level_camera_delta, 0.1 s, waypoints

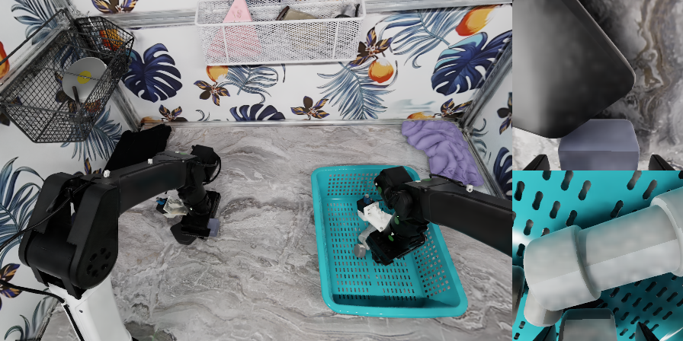R 249 665 260, 0 100 -1, 90 0 44, 55. L -191 666 355, 0 100 -1, 19 1 98, 68. Camera 692, -7 78 62, 100 9 0

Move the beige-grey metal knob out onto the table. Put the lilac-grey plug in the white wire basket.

R501500500500500499445 L500500500501500500432
